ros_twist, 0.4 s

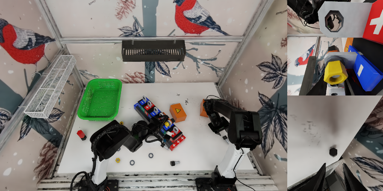R 272 -423 59, -29 -56 -78, 25 -83 50, 36. L 330 -61 136, 60 -80 -3, -2 2 -100, 32. Camera -111 72 887, 64 -1 -77, -2 -100 0

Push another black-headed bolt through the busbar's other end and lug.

right_twist: {linear: {x: 0.000, y: 0.000, z: 0.000}, angular: {x: 0.00, y: 0.00, z: 0.00}}
right_gripper: {position: 0.036}
left_twist: {linear: {x: -0.007, y: 0.004, z: -0.002}, angular: {x: -0.01, y: -0.01, z: 0.00}}
left_gripper: {position: 0.000}
